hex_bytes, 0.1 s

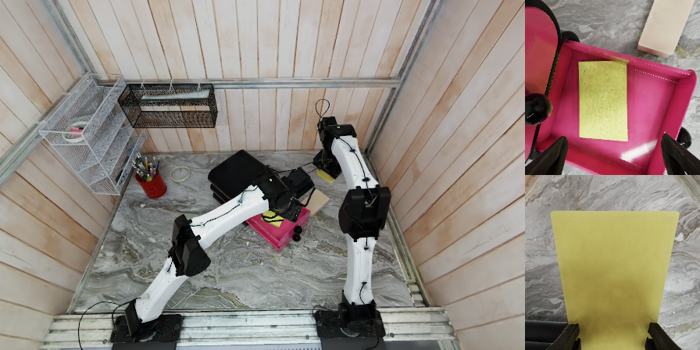R 242 709 601, 15 96 23, 72 5 -69, 56. L 57 714 451, 9 90 43, 89 12 -44, 85. Camera 880, -1 77 64, 100 1 0

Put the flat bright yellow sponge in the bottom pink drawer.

8008008008008008007277F47FC80E80080080017D
